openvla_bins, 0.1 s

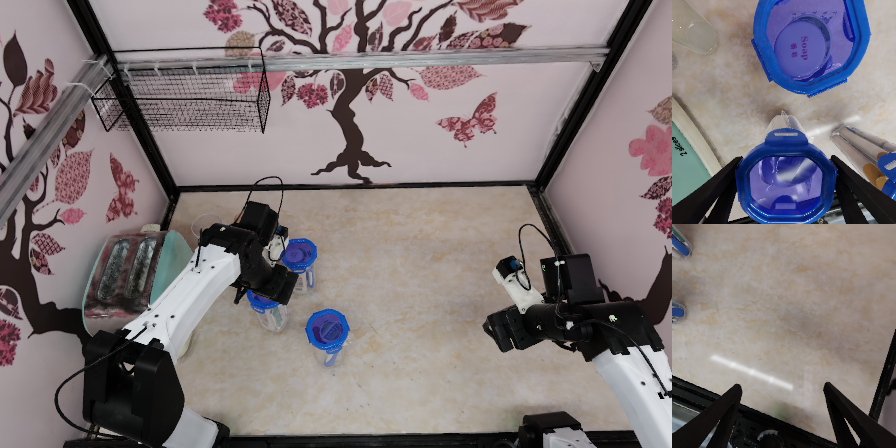R 326 183 740, -17 21 96, 93 -30 23, 83. L -144 137 836, 9 43 90, 94 27 -23, 88. Camera 882, -2 -64 -77

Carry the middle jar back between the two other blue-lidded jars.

128 128 128 128 128 128 228 128 128 128 129 129 128 215
